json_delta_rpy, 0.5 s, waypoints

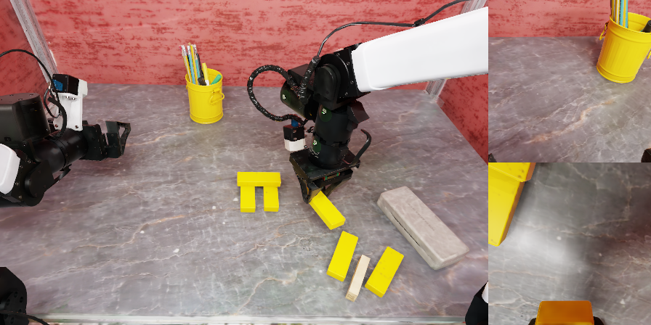R 259 -124 66, -1 1 -100, 43 -90 -1, 29. L 380 285 117, 93 -22 -30, -20 -97 11, 90. Camera -123 14 495, 73 -1 -68, 0 -100 2

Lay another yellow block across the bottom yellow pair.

{"right": {"position": {"x": 20.8, "y": 90.3, "z": 1.6}, "rotation": {"roll": -0.1, "pitch": -0.5, "yaw": 47.8}, "grip": 0.21}, "left": {"rotation": {"roll": 0.0, "pitch": -0.1, "yaw": 0.0}}}
